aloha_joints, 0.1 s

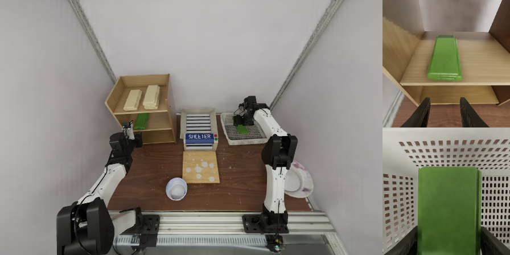R joints 1 134 128 -60 0 -1, 553 -292 116, 39 2 -92, 4 -100 0, 70. L joints 10 73 40 12 7 3, 407 362 204, 93 6 -36, 6 -100 0, 42. Camera -42 39 795, 64 1 -77, 0 -100 -1
[0.177, 1.281, 0.706, 0.211, 0.115, 0.044, 0.47, 0.016, 2.338, 2.232, -1.053, -0.005, -0.017, 0.78]

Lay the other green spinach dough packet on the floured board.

[0.177, 1.281, 0.706, 0.211, 0.115, 0.044, 0.46, 0.019, 2.311, 2.303, -1.095, -0.001, -0.016, 0.70]
